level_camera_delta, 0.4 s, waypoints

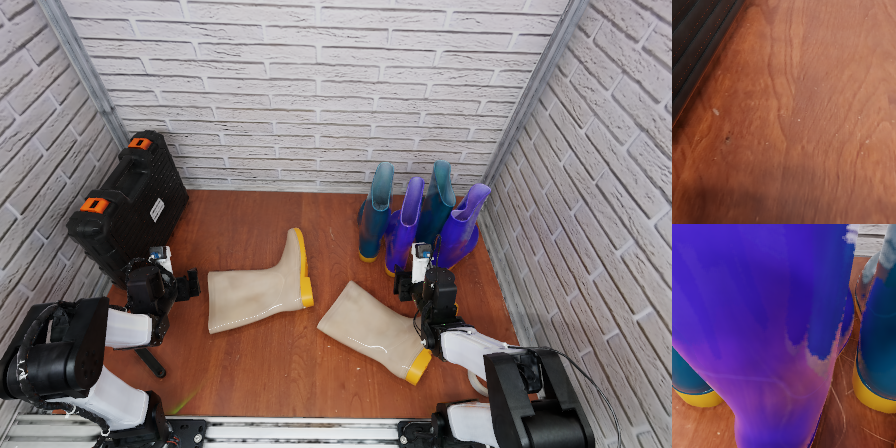R 219 749 478, -10 39 92, 99 -2 12, 68. L -402 809 482, -14 49 86, 99 0 16, 94. Camera 868, 3 77 64, 100 -4 0

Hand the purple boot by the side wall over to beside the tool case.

R537456475522540495499
